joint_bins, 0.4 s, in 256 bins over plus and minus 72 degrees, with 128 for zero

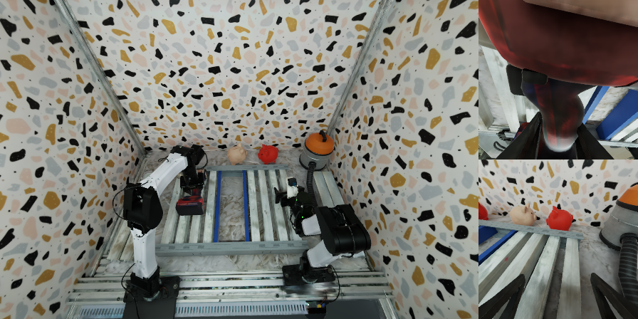R joints 0 87 11 61 -6 -4, 355 -285 103, 96 11 -26, 12 -99 3, 94. L joints -23 120 109 -82 1 -30, 358 148 127, -5 0 -100, 12 -99 -1, 41. Camera -144 -22 891, 67 -5 -74, -9 -100 -1

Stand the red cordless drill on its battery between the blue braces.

128 128 128 128 128 128 255 128 128 129 128 128 127 0
